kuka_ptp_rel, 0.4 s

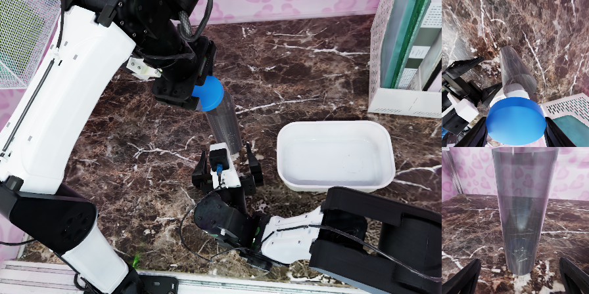R joints 73 126 60 49 62 14, 279 110 84, 98 17 -14, 17 -98 2, 89. L joints -28 105 120 -92 2 -101, 322 131 254, 18 -14 -97, 94 -26 21, 63. Camera -4 -2 710, 42 17 -89, 7 -98 -16

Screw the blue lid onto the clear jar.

R: PTP_REL {A1 0.02, A2 0.18, A3 0.13, A4 -0.26, A5 -0.07, A6 0.25}
R: GRIP(89.1)
L: PTP_REL {A1 -0.01, A2 0.09, A3 0.02, A4 0.04, A5 0.05, A6 0.10}
L: GRIP(22.4)
